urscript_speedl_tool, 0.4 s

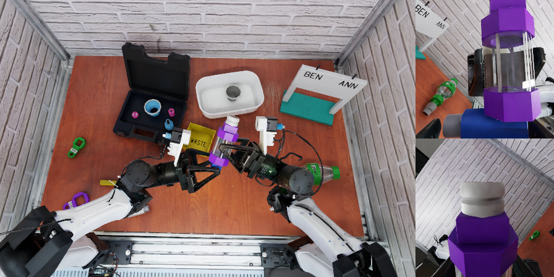R 44 594 199, -89 -29 36, -1 80 60, 46. L 20 652 164, 98 -12 17, 1 -79 -62, 88. Camera 911, 1 94 34, 100 -1 0

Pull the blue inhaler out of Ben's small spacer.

speedl(in_tool([0.000, 0.000, 0.000, 0.00, 0.00, 0.00]), a=5) # right
rq_move(253) # right
speedl(in_tool([-0.002, -0.002, 0.000, 0.01, -0.01, 0.00]), a=5) # left
rq_move(117) # left
